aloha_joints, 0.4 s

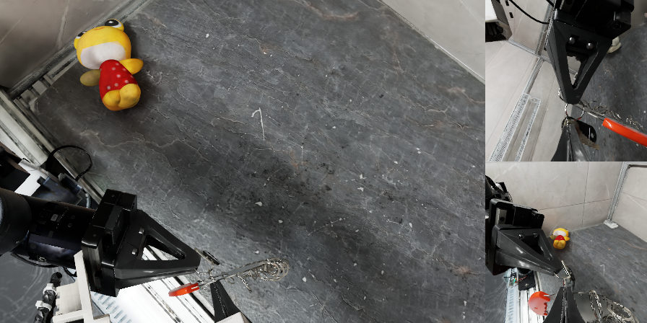R joints 70 49 55 -21 1 1, 110 -7 343, 34 90 -27, 94 -35 -2, 1. L joints -83 36 41 -10 -26 60, 108 45 337, 54 -84 -10, -45 -18 -87, 2. Camera 145 -2 750, 19 18 -97, 70 -71 0
[-1.448, 0.631, 0.717, -0.180, -0.447, 1.041, 0.02, 1.226, 0.856, 0.953, -0.371, 0.013, 0.023, 0.01]

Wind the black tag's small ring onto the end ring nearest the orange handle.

[-1.541, 0.707, 0.767, -0.084, -0.652, 1.082, 0.00, 1.233, 0.856, 0.951, -0.332, -0.016, 0.021, 0.00]
